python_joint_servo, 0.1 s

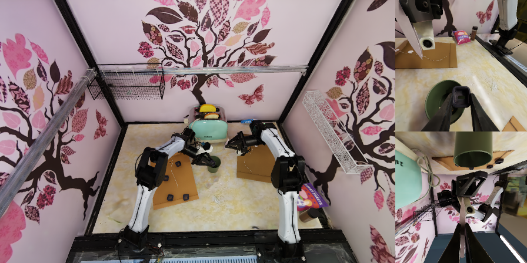R joints 8 138 125 -79 -77 89, 436 -74 203, -14 96 -23, -99 -15 0, 9. L joints -18 132 101 -51 68 74, 382 10 112, -24 -89 -39, -97 22 11, 30. Camera -85 39 907, 65 5 -76, 8 -100 0
right.servo_j([0.146, 2.403, 2.182, -1.375, -1.347, 1.548])
right.gripper.move(0.009)
left.servo_j([-0.322, 2.309, 1.764, -0.884, 1.182, 1.289])
left.gripper.move(0.030)

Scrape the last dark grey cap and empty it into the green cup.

right.servo_j([0.089, 2.396, 2.176, -1.389, -1.356, 1.543])
right.gripper.move(0.000)
left.servo_j([-0.328, 2.197, 1.619, -0.567, 1.154, 1.022])
left.gripper.move(0.019)
